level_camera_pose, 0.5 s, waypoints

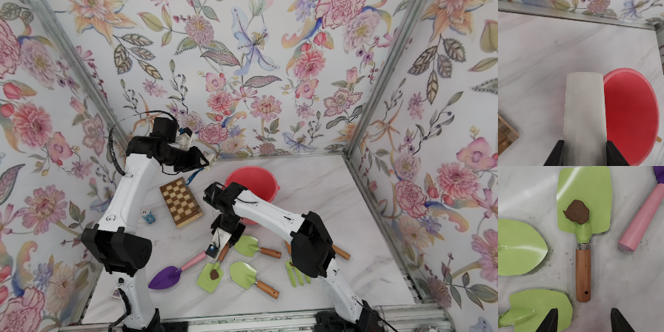R -108 722 303, -23 95 -21, -89 -12 43, 43. L -186 540 514, 47 76 45, 87 -47 -13, 33. Camera 822, -2 73 68, 100 3 0
R473681326477595479411488543043 L453635378547576545587453487033

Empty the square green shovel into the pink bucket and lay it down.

R471680324473593476411486544042 L453635378547576545587453487000
